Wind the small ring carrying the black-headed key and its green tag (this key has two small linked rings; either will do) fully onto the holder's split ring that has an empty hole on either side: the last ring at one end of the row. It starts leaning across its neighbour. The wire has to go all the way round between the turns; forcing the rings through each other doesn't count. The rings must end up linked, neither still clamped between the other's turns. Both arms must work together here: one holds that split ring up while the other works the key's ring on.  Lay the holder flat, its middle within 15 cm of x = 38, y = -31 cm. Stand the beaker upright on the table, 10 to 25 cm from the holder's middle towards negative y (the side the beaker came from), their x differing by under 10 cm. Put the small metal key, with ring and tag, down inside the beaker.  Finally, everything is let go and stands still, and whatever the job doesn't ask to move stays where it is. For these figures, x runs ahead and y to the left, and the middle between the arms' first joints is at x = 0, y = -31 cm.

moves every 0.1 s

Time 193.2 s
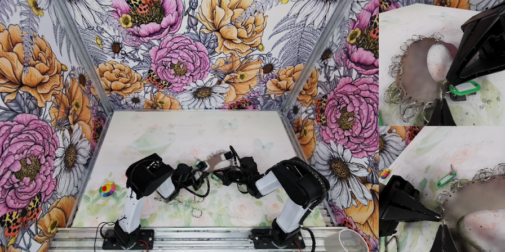C549 R531714360420544540559552562001 L524718360581538544548500412002

L501498496
L501497496
L501497496
L501496496
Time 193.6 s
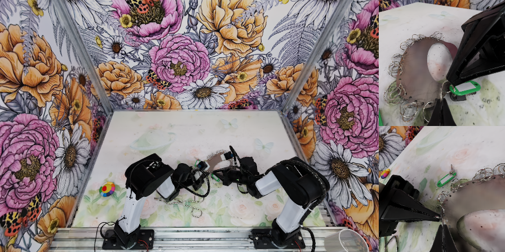C549 R530714360420544540559552562001 L524718360581538544548500412002

L501495496
L501495496
L502494496
L502493497
